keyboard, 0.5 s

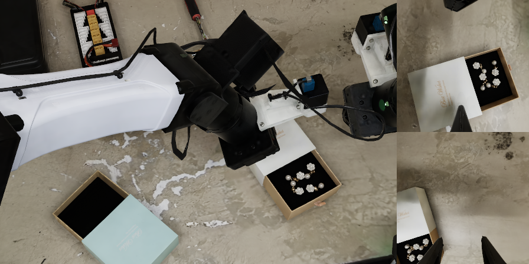R 228 625 389, -10 90 42, 98 0 22, 48. L 96 653 355, 52 85 12, 22 0 -98, 0. Camera 725, 0 87 50, 100 0 0

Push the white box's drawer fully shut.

R> a26 r1 s58 k4 q8 l1 L> a21 w20 e7 l12
